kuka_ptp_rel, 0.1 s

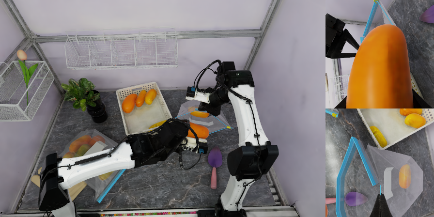R joints 1 104 119 -89 -24 -75, 368 -232 269, 25 41 -87, 96 -24 16, 1. L joints -69 104 95 -24 -30 66, 265 -151 271, 72 -51 -48, -46 17 -87, 64. Camera -121 -60 875, 63 -1 -77, -3 -100 -1

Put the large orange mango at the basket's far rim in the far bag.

R: PTP_REL {A1 0.00, A2 -0.02, A3 -0.16, A4 0.08, A5 0.00, A6 0.00}
R: GRIP(0.0)
L: PTP_REL {A1 -0.27, A2 0.93, A3 0.82, A4 0.45, A5 -0.12, A6 0.17}
L: GRIP(59.1)
